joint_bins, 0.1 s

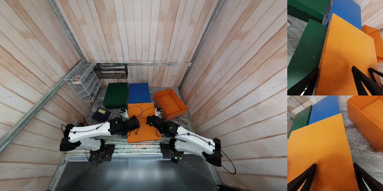R joints 60 51 45 -42 30 57, 198 -131 184, 71 25 -66, 0 -93 -36, 90. L joints -75 78 69 -59 -39 -90, 179 48 203, 68 -12 -72, 23 -90 37, 78. Camera -118 -50 874, 64 -1 -77, -1 -100 0

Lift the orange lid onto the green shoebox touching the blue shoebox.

132 131 129 128 131 132 251 127 126 126 126 128 127 217
